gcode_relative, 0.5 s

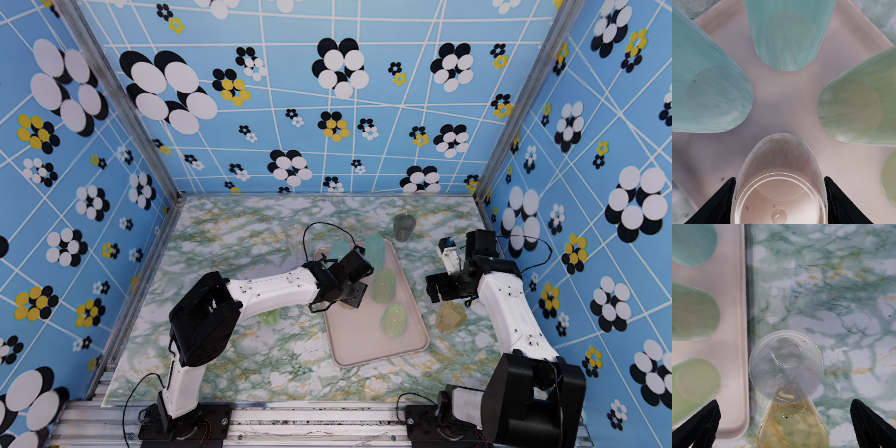R 286 -332 127, 36 8 -93, 20 -98 0, 91. L 317 -81 69, 45 -25 -86, -47 -88 1, 60. Camera -112 -50 876, 63 1 -77, 0 -100 -1

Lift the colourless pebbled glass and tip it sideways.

T1 G91 G1 X14.0 Y1.9 Z-32.7 A0.0 B-0.1 C0.0 S91.4
T2 G91 G1 X-1.9 Y3.3 Z3.1 A0.1 B-0.1 C-0.1 S91.0
